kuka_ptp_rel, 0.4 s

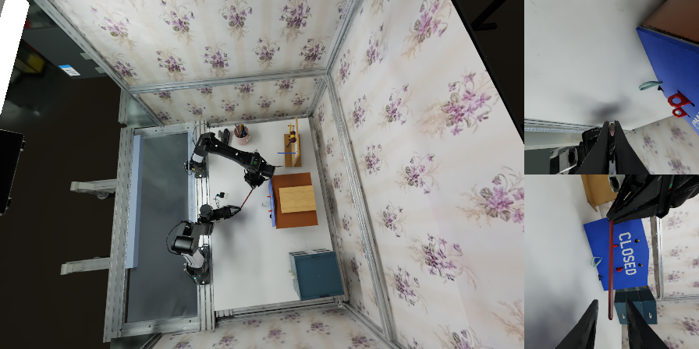R joints 75 115 26 72 67 -60, 230 -22 91, 99 14 -9, 12 -24 96, 33. L joints -23 114 92 -66 24 -72, 326 91 111, -12 -39 -91, 76 -63 17, 6. Camera 352 -168 1279, 3 27 -96, 99 -11 0

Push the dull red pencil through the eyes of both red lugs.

R: PTP_REL {A1 -0.04, A2 0.01, A3 0.03, A4 0.00, A5 -0.10, A6 0.04}
R: GRIP(32.5)
L: GRIP(0.0)
